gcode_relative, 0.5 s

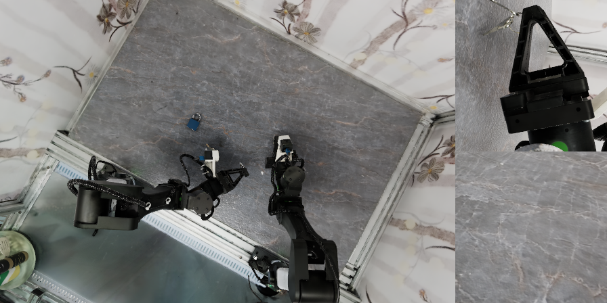R 392 -82 54, 75 53 -40, 57 -82 -2, 1. L 239 -29 98, 81 -53 -24, 26 -4 96, 31. Camera 234 31 920, 5 2 -100, 48 -87 1

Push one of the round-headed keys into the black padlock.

T1 G91 G1 X1.4 Y1.0 Z-8.6 A-11.8 B15.8 C-1.6 S0.0
T2 G91 G1 X0.0 Y0.0 Z0.0 A0.0 B0.0 C0.0 S18.9
